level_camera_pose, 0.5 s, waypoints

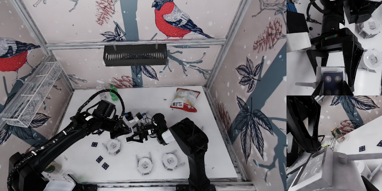R -96 750 352, -97 1 -26, -21 58 79, 78. L -107 685 351, 62 77 16, 26 -1 -97, 27. Camera 895, -2 76 65, 100 3 0
R476688338403501474479558579078 L473671338562577516526499403027

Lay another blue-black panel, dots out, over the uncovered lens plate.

R476688338403501474479558579066 L473672338561578515526498403023
